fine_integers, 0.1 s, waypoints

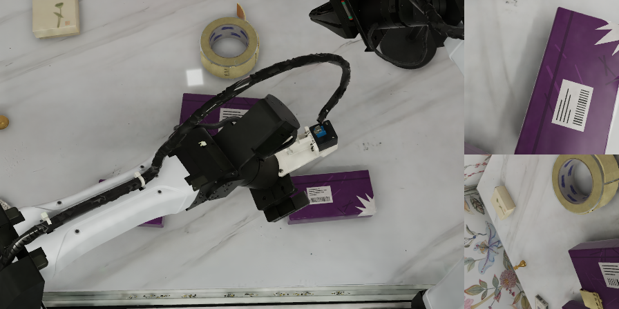R 432 -131 265, 39 64 -66, -42 -52 -75, 0. L 234 -96 122, 14 -57 -81, -95 -32 6, 92. Camera -1 5 851, 35 -1 -94, -2 -100 0
43164,-13114,26491,-21881,7231,-2422,0,23415,-9597,12181,21751,-15314,6483,9172

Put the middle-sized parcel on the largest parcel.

42769,-12905,28091,-21680,6928,-2634,0,21861,-12064,11181,20455,-17480,5812,9210
